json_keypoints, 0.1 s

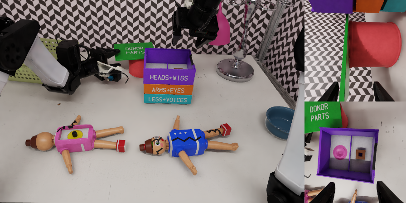R 408 -149 216, 41 14 -90, 6 -99 -13, 64. L 557 68 79, 65 -76 -5, -5 2 -100, 50. Camera -157 -24 480, 76 -5 -65, -4 -100 3
{"right": {"points": [359.4, -165.9, 324.4, 406.0, -107.3, 221.6, 410.7, -190.5, 210.7]}, "left": {"points": [479.1, 158.9, 84.8, 554.9, 68.3, 44.2, 558.7, 67.1, 113.7]}}

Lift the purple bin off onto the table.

{"right": {"points": [362.4, -95.5, 298.2, 420.1, -62.2, 193.8, 418.2, -123.0, 191.1]}, "left": {"points": [467.3, 176.4, 95.7, 544.1, 85.0, 58.9, 545.3, 84.4, 128.4]}}
